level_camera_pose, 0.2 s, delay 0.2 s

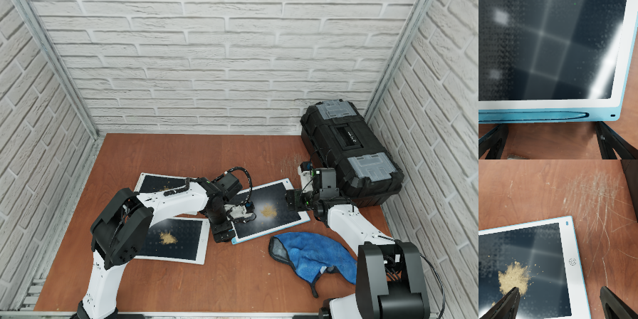R 204 789 494, -19 75 63, 98 9 19, 80. L -45 871 419, 16 99 5, 29 0 -96, 89. Camera 885, 1 77 63, 100 -1 0
R551697373481575563598509519080 L489718355516599505529500404089

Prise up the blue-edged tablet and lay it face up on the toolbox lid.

R553703373472573563595513528080 L491718355517598505530500405090
